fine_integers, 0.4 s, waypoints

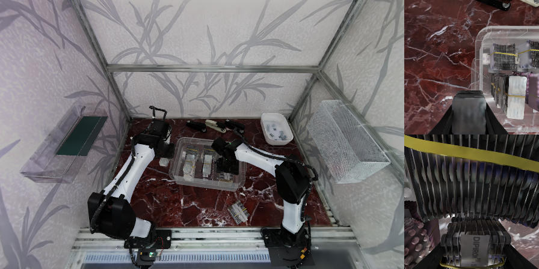R 297 -61 59, 9 -1 -100, -14 -99 -1, 63. L 337 236 186, 43 -6 -90, -13 -99 0, 37. Camera -120 76 883, 63 -1 -77, -1 -100 1
29706,-6086,5862,-31303,2242,-1373,6323,33716,23597,18639,30291,-2046,6922,3677

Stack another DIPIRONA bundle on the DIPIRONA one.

29718,-6169,5825,-31319,2249,-1236,8106,33721,23598,18636,30283,-2043,6936,2344
